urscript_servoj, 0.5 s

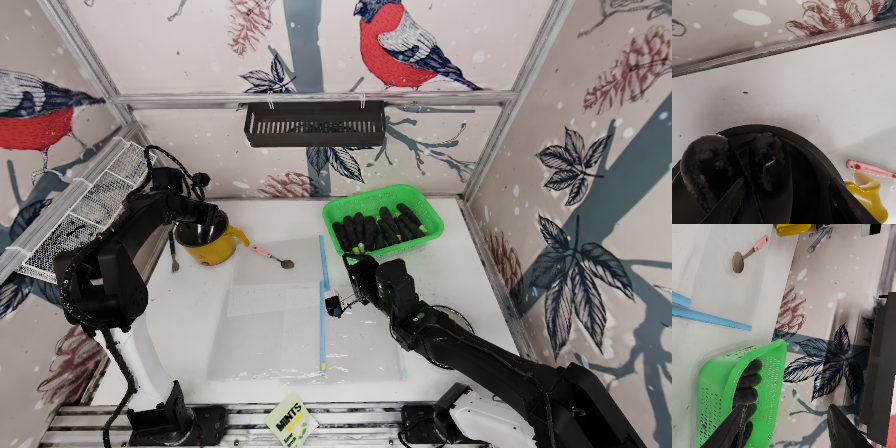R joints 35 69 30 18 2 -93, 315 -89 191, 78 52 -34, 25 23 94, 55. L joints 9 119 101 -36 15 18, 535 341 151, 59 -17 -79, -26 -97 1, 59. Camera -52 -58 795, 64 0 -77, -1 -100 -1
servoj([0.6098, 1.2006, 0.5323, 0.3157, 0.0381, -1.6261]) # right
rq_move(102) # right
servoj([0.1564, 2.0720, 1.7560, -0.6330, 0.2694, 0.3186]) # left
rq_move(92) # left

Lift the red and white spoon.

servoj([0.6118, 1.2057, 0.5334, 0.3467, 0.0510, -1.6306]) # right
servoj([0.0647, 1.8927, 1.6960, -0.6953, 0.1029, 0.0981]) # left
rq_move(93) # left
